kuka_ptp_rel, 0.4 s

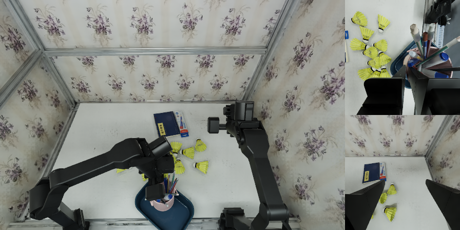R joints 0 69 73 -45 1 0, 347 -308 295, 76 -2 -64, -2 -100 1, 86. L joints -63 96 92 -68 9 20, 143 -35 202, 0 -34 -94, -100 -9 4, 3. Camera -113 -68 889, 64 -2 -77, -1 -100 1

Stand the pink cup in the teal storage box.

L: PTP_REL {A1 -0.67, A2 -0.83, A3 -0.94, A4 0.18, A5 0.38, A6 0.54}
L: GRIP(0.0)
